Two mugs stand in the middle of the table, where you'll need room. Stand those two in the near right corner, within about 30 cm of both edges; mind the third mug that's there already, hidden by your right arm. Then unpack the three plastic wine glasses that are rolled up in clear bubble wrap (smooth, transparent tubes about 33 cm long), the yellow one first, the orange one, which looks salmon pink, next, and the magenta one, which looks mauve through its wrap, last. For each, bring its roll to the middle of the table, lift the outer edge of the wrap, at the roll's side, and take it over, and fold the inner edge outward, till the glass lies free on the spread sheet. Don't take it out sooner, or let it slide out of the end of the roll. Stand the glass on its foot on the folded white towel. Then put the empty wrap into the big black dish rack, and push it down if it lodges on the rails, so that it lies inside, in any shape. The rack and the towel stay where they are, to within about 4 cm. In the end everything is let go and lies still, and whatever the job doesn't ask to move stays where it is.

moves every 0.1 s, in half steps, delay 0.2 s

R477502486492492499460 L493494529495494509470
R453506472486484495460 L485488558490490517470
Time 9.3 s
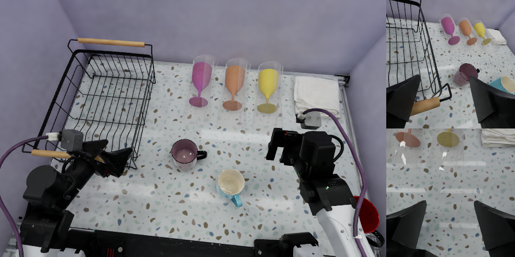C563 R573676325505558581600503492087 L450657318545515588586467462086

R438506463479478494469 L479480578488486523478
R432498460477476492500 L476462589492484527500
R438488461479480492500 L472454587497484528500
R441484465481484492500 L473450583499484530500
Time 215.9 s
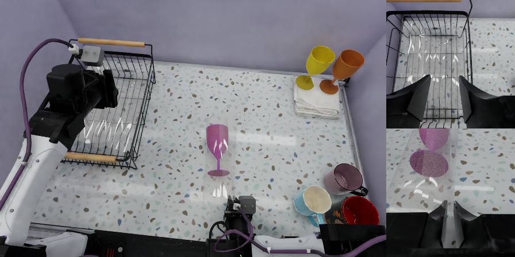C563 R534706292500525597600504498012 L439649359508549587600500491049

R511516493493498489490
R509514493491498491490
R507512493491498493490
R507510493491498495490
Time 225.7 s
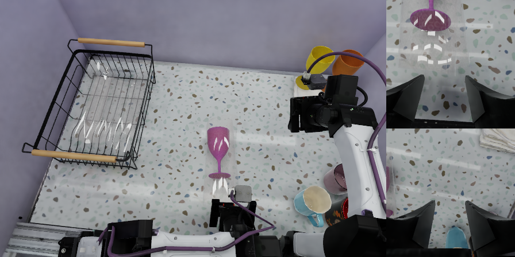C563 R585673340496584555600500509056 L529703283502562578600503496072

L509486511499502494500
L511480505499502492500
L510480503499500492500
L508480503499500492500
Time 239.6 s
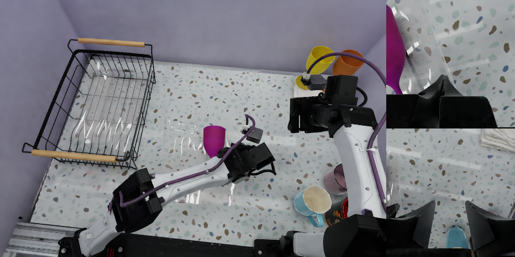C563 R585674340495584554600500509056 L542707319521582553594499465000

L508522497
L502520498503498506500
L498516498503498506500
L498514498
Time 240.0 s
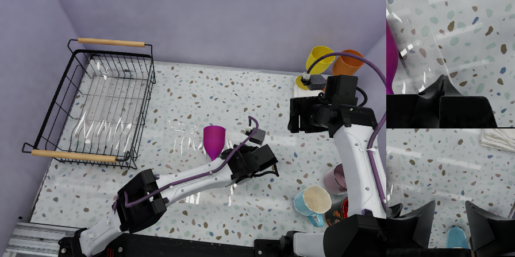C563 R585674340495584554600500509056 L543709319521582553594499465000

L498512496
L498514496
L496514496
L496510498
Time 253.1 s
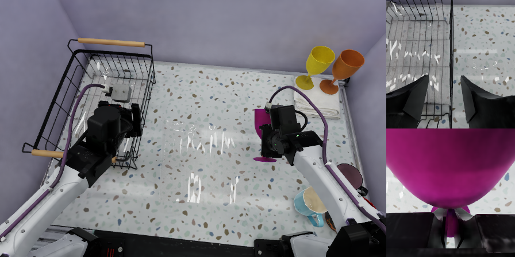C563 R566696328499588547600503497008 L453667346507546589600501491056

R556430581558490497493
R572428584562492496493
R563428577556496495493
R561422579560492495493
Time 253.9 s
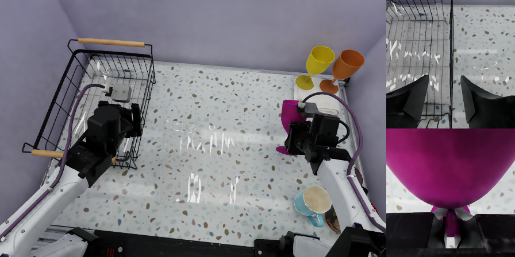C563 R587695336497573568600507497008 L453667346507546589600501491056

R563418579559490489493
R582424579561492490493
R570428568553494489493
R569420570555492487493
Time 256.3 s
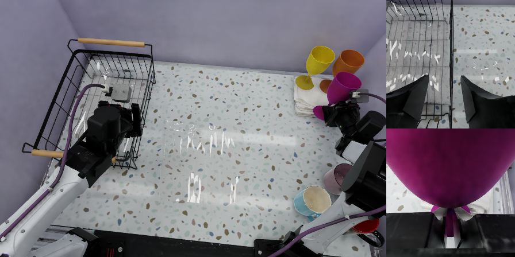C563 R627699377492523597599508507008 L453667346507546589600501491056

R513444555527506486493
R517454555525506488493
R513460553523506488493
R510466545521506490493
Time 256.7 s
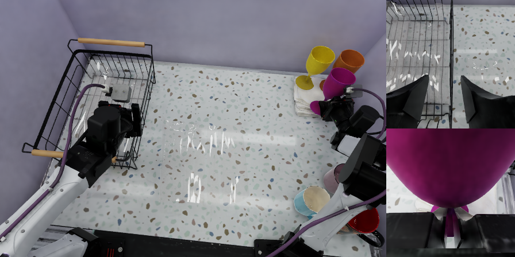C563 R626701382491521597600506507008 L453667346507546589600501491056

R507470537517506492493
R507474533515506493493
R507478530514506495493
R505484528512506497493
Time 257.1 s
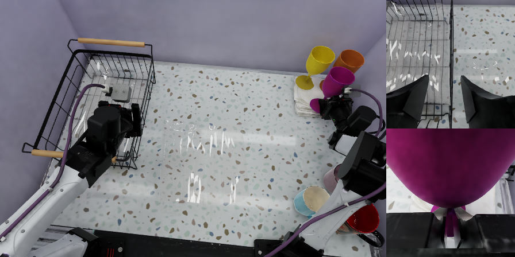C563 R627702384492517598600503508008 L453667346507546589600501491056

R505490528510506497493
R504490526508506497493
R502490524506506499493
R502490522504506500493
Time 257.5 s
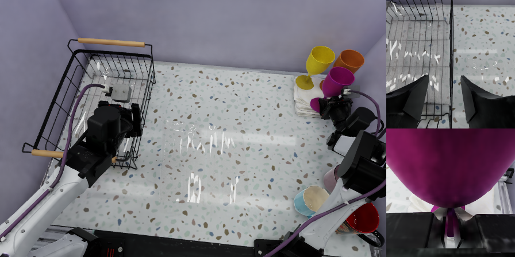C563 R627702384492514599600501508008 L453667346507546589600501491056

R502490522502506500493
R502490522502506500493
R502490522502506500493
R502490520502506502493
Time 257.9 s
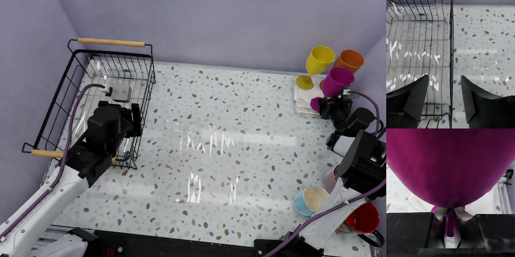C563 R628702385493513599600501507008 L453667346507546589600501491056

R501490514
R503492508
R502492504
R502492502
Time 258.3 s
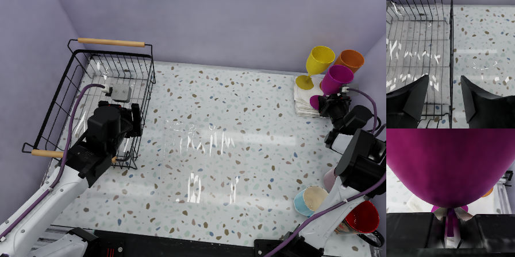C563 R628702387495513599600501505008 L453667346507546589600501491056

R502492500
R500492500
R500492500
R500492500
R500492500
R500494500
R500492500
R500494500
R500494500
R500494500
R500494500
R500494500
R502494500
R502494500
R502494500
R502496500502500498540
R502494500502500498540
R500496500502500498538
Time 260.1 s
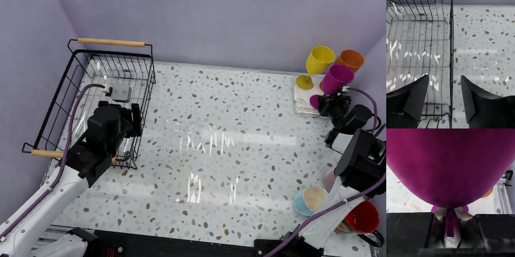C563 R628702387495513599600502505028 L453667346507546589600501491056

R500496500502500498506
R500496500
R502496500
R500496500
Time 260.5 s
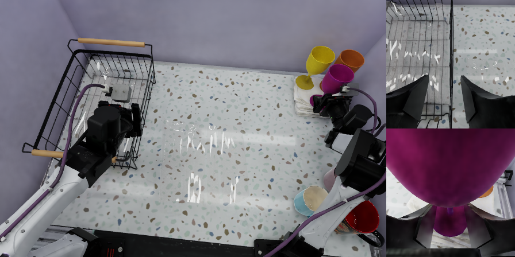C563 R628702387495513599600502505050 L453667346507546589600501491056

R500496500
R500496500
R500496500
R502496500
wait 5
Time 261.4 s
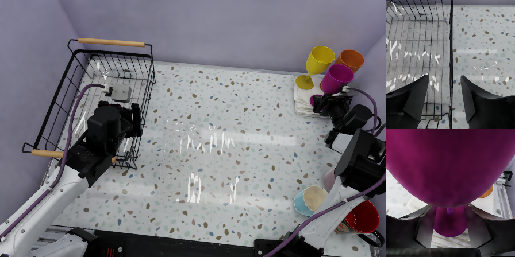C563 R628701387495513599600502505050 L453667346507546589600501491056

R501494486 L527506510
R501488470 L552514521
R500482456 L575520531
R501474462 L563514526
R508458451 L560506523506496497500
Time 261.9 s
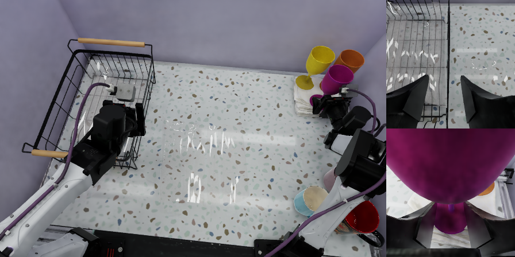C563 R626703384495515599600503505050 L461671348509548587599502489056

R510456439506498497500 L562500520510492495500
R507462423 L580502523510494495500
R507466443 L562504516508494497500
R491458447502496496507 L557508507508492497500
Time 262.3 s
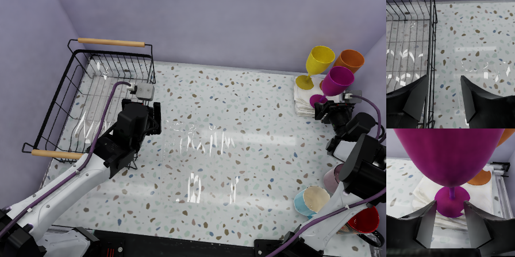C563 R628700376496515599600503504050 L471673351509547588599502488056

R475458446495494494507 L556504497508490497500
R462458431490494497505 L574506493508492497500
R473464444490496499500 L564504492506494497500
R467474445484496499500 L557510491506492497500
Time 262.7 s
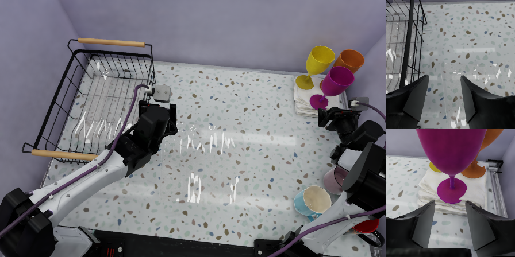C563 R625692367495514599600500505056 L484677350510546588599502488056

R459490444476496502500 L555510489506490497500
R441500431466496505500 L571512485506490497500
R451500444470498505500 L561510486506494497500
R451500442470498505500 L559512485504492498500
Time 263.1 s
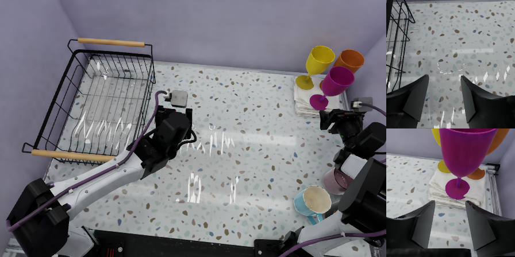C563 R621686360495519598600498506056 L493679348509545589599502489056

R442512441467498507500 L555514487504490500500
R431518430461498508500 L569514486506490499500
R442516441467498507500 L555518483502494502500
R444510439466500505500 L552524477500494504500
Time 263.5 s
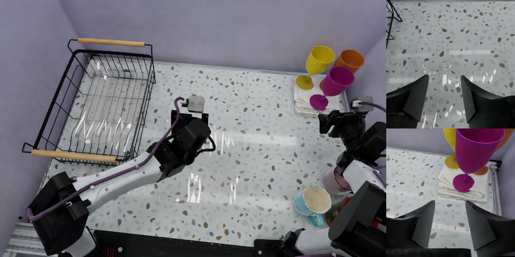C563 R615680353495527596600497506056 L505680346510543590599500489056

R444518435463500507500 L550522479502492504500
R435516428459500508500 L564522480502490504500
R446512439467500507500 L548524478501492506500
R448502438466500505500 L547530470499494508500
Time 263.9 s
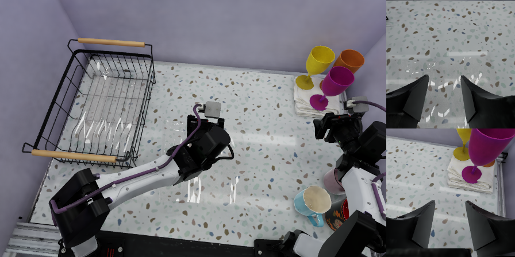C563 R607677346494536593600497507056 L516683344511541590599498489056

R448496438466500503500 L541528468501492508500
R442486433464500503500 L553526465501492508500
R453480446472498501500 L539526468501492508500
R455480442472500501500 L536528459501494510500
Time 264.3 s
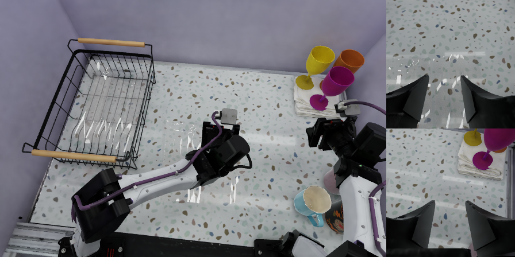C563 R597674337493548588600499509056 L529686339511541590599497489056

R452486438468500501500 L530526455501492510500
R443486431464500503500 L540524450501492508500
R452482440470500503500 L532522455501492510500
R474492456478504502500 L522526456501492510500
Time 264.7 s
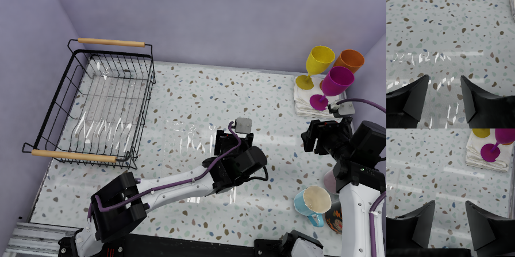C563 R591670331492555583599498511056 L537689334511541591599497489056

R489506469482504504500 L507524465501492512500
R496512480484504505500 L503520470501492512500
R495508486488504505500 L501518472503492512500
R495502490492502505500 L500516474503492512500
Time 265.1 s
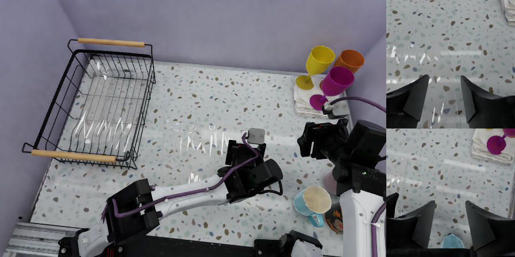C563 R588669326493561579599498511056 L544691327511541590599497489056

R495500494494502505500 L496516478503494512500
R496498496494502505500 L492514483501494512500
R498496498 L491512485503494512500
L493510487503494512500
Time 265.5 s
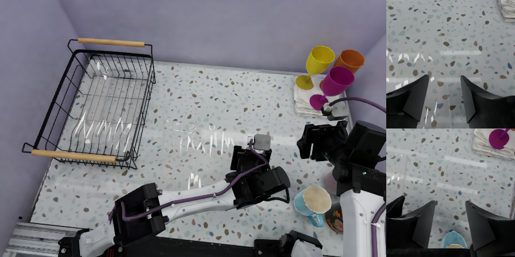C563 R588669325493562578600499510056 L547692324511541591599497489056

L492512483503494512500
L491514485503494512500
L485512489503494512500
L479510494503496512500
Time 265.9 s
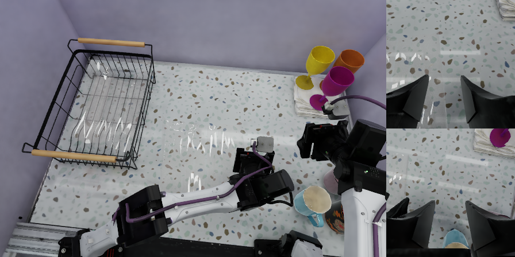C563 R588669325492563577600501509056 L549692322511541591599496490056

L480508498503496512500
L480508498503496512500
L480508498503496512500
L486508497501498510500
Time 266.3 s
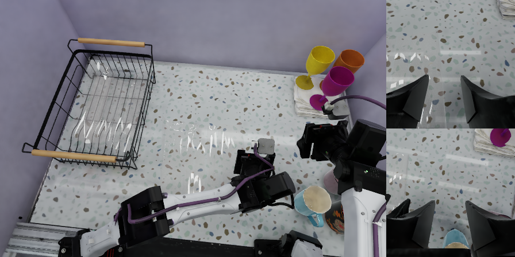C563 R588669325492564577600501509056 L548693322509541591600497491056

L490508497501498506500
L496506498
L498506498
L500506500
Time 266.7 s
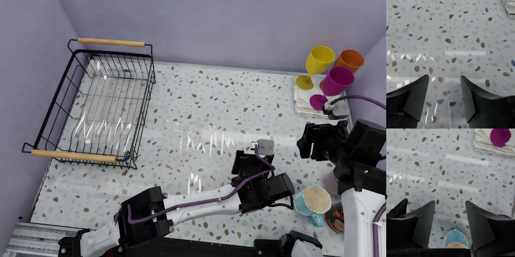C563 R588669325492564577600501509056 L546693322507540591600501492056

L502504500
hold
hold
hold
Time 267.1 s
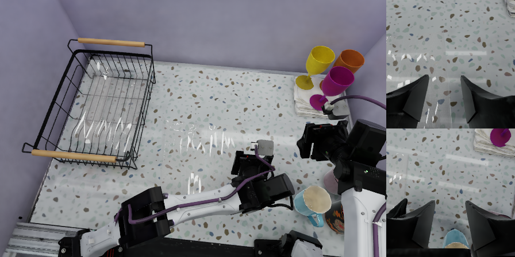C563 R588669325492564577600501509056 L546693322506540591600502492056

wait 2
L502524502
L504544504
L504558504
L502554504
L503544506
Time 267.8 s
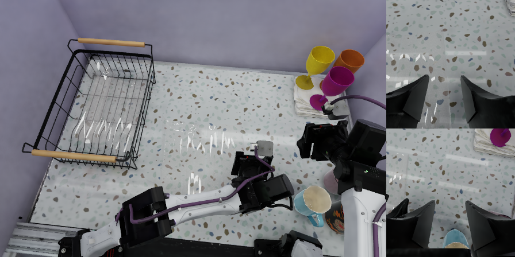C563 R588669325492564577600501509056 L547697322506540591600502492056

L505530508
L505524510
L503526508
L501528508
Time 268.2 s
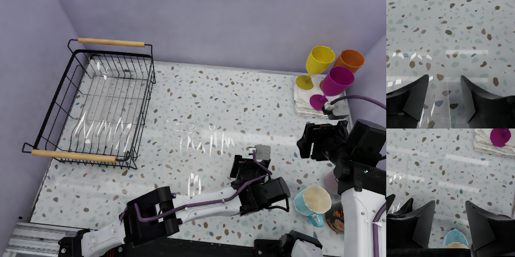C563 R588669325492563577600501509056 L547703322506540591600502492056

L501526508
L499526510
L499524510
L499520508
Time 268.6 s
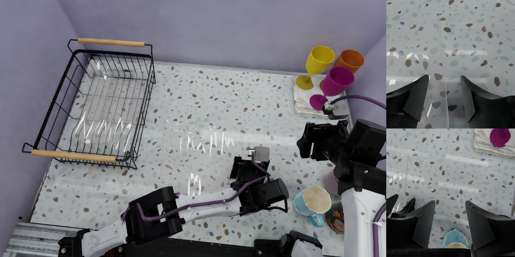C563 R588669325493563577600501509056 L547706322506540591600501492056

L499514506
L499508506
L497506506
L497506506
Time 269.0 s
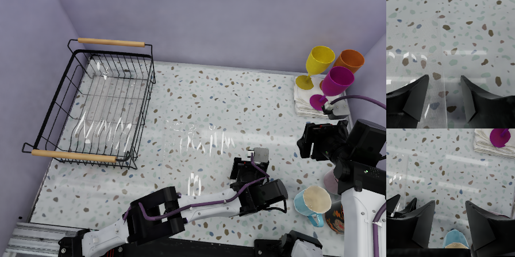C563 R588669325493563577600501509056 L547708322507540592600501492056

L497506506
L497506506
L499502506
L500500504
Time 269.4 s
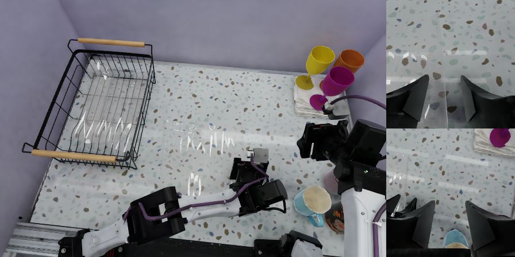C563 R588669325493563577600501509056 L547709322507540592600501492056

hold
hold
hold
hold
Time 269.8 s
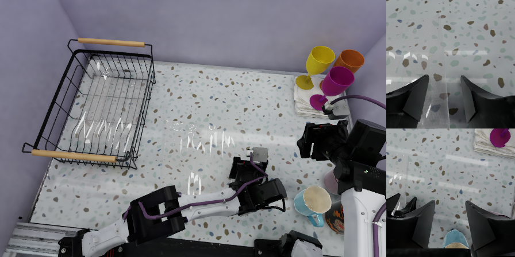C563 R588669325493563577600501509056 L547709323507540592600502492056

L500500500500500500460
L500498500500500500460
L500498500500500500460
L500498500500500500482
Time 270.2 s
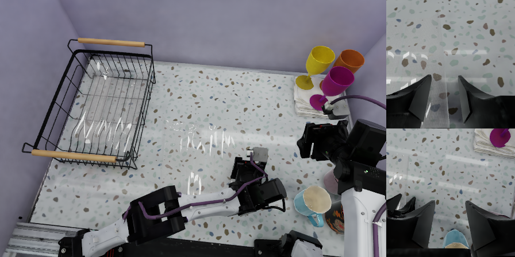C563 R588669325493563577600501509056 L547709323507540591600501492018

L500498500500500500487
hold
hold
hold
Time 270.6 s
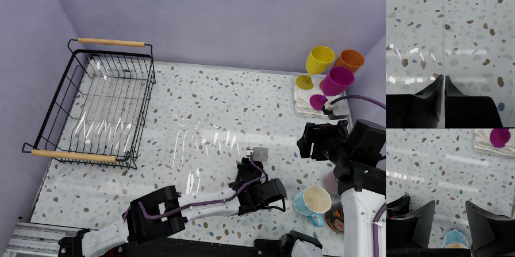C563 R588669325493563577600501509056 L547709323507540591600501492004

L486454501502500500498
L472408503504500500498
L458364504506500499498
L452322506508500497498
L467344507509500493498
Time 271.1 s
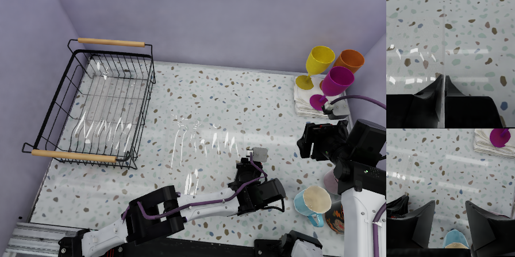C563 R588669325493563577600501509056 L544706323506541591600505491004

L457356510510500495498
L445376511508500503498
L425378519507498507498
L414358528508498503498
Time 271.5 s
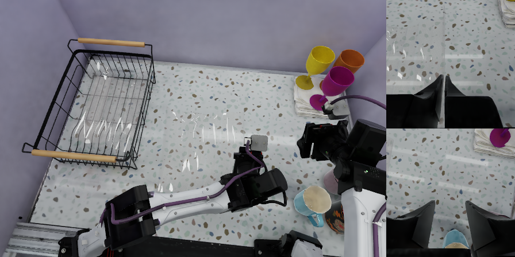C563 R588669325493563577600501509056 L541684324509537593600500490004

L407346535510498501498
L401348537510500499498
L405358537508502501498
L405372535506504503498
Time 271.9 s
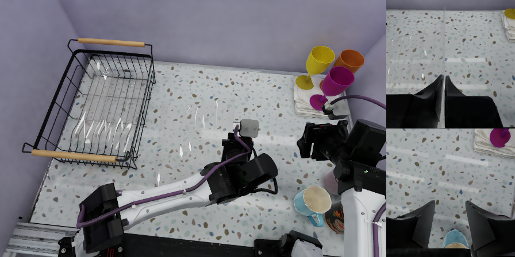C563 R588669325493563577600501509056 L528664330507532594600500493004

L409376534506504503498
L409378532507506505498
L411374532506506503498
L413366532506508501498
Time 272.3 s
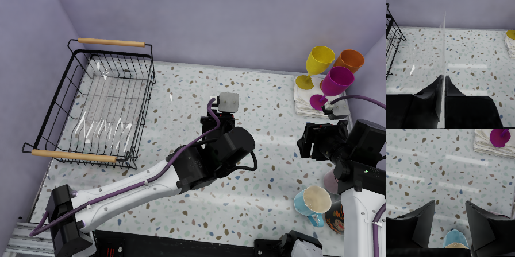C563 R588669325493563577600501509056 L514646337506529595600500494004

L415354532508508499498
L412348530510508497498
L410350528510508497498
L412354526508508497498
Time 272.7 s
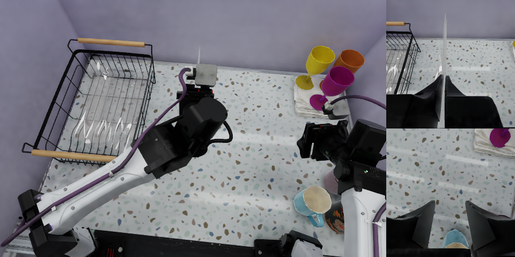C563 R588669325493563577600501509056 L499627345505526596600502494004

L410362524508508499498
L408372522508510499498
L406398523504510504498
L402420523501510506498
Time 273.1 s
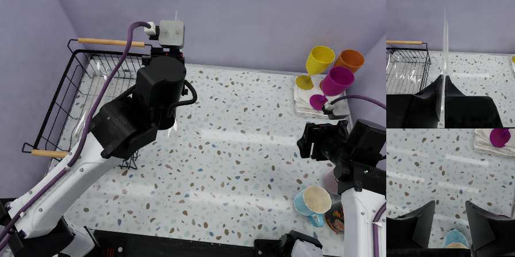C563 R588669325493563577600501509056 L486607351505521598600499495004

L411444520497512506498
L423466517495512507498
L433480512494514505498
L464490505494514505498
